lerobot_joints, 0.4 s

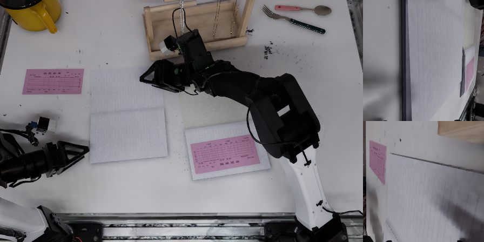R joints 33 137 92 1 -40 46, 426 94 33, 12 84 -53, 14 -54 -83, 49. L joints 35 96 31 -42 61 29, 211 270 34, 36 -80 -48, 7 -49 87, 50. Camera -4 -1 852, 35 1 -94, 0 -100 -1
{"right_j1.pos": 32.5, "right_j2.pos": 136.8, "right_j3.pos": 92.4, "right_j4.pos": 0.8, "right_j5.pos": -39.8, "right_j6.pos": 46.4, "right_grip.pos": 54, "left_j1.pos": 34.6, "left_j2.pos": 96.4, "left_j3.pos": 30.6, "left_j4.pos": -42.1, "left_j5.pos": 60.9, "left_j6.pos": 29.3, "left_grip.pos": 55}

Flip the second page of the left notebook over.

{"right_j1.pos": 32.6, "right_j2.pos": 137.6, "right_j3.pos": 90.9, "right_j4.pos": -2.0, "right_j5.pos": -37.8, "right_j6.pos": 46.4, "right_grip.pos": 55, "left_j1.pos": 34.3, "left_j2.pos": 95.8, "left_j3.pos": 30.5, "left_j4.pos": -43.4, "left_j5.pos": 61.7, "left_j6.pos": 29.2, "left_grip.pos": 55}
